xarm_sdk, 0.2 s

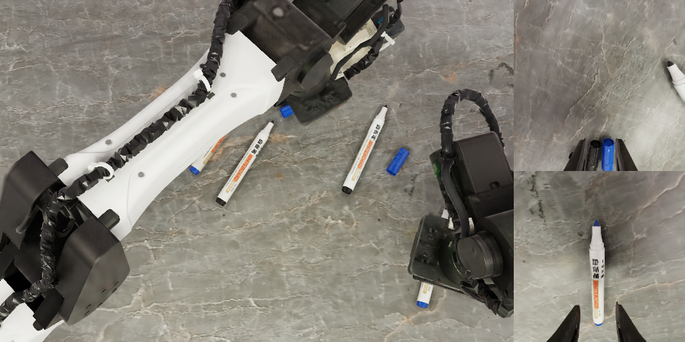R 236 -210 42, 1 0 -100, -20 -98 0, 33. L 439 -44 43, 22 -17 -96, -81 -57 -9, 25. Camera 163 -5 751, 22 2 -98, 11 -99 0
right.set_servo_cartesian([236.5, -210.2, 42.5, 179.8, -0.4, -11.7])
right.set_gripper_position(307)
left.set_servo_cartesian([439.2, -44.0, 43.2, -174.8, -15.6, -56.3])
left.set_gripper_position(231)

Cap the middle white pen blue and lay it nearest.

right.set_servo_cartesian([236.5, -210.2, 42.5, 179.8, -0.4, -11.8])
right.set_gripper_position(300)
left.set_servo_cartesian([438.4, -42.8, 41.0, -174.9, -15.2, -56.3])
left.set_gripper_position(222)
